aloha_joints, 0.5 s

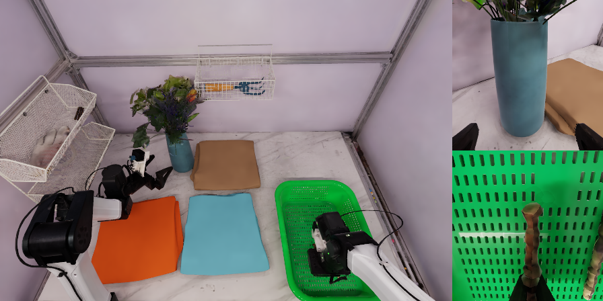R joints 8 65 30 -50 0 8, 161 -277 23, 8 1 -100, 1 -100 -1, 7. L joints 7 110 46 54 42 6, 479 253 129, 81 -57 -14, -57 -82 2, 92. Camera -51 -23 807, 66 4 -75, 2 -100 -3
[0.114, 1.922, 0.807, 0.944, 0.730, 0.101, 1.00, 0.144, 1.133, 0.523, -0.876, -0.005, 0.142, 0.07]

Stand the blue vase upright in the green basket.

[0.100, 1.987, 0.869, 1.025, 0.695, 0.054, 1.00, 0.145, 1.133, 0.520, -0.915, -0.001, 0.143, 0.00]
